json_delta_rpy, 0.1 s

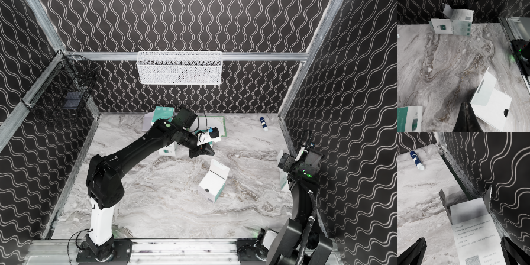R 301 -476 161, 65 -37 -66, -49 -87 0, 92. L 317 -107 221, -9 -78 -62, -100 6 7, 0. Camera -123 -47 895, 63 -1 -78, -1 -100 1

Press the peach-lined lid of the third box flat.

{"left": {"position": {"x": -0.6, "y": -5.5, "z": -4.2}, "rotation": {"roll": 2.9, "pitch": -0.5, "yaw": 1.0}}}
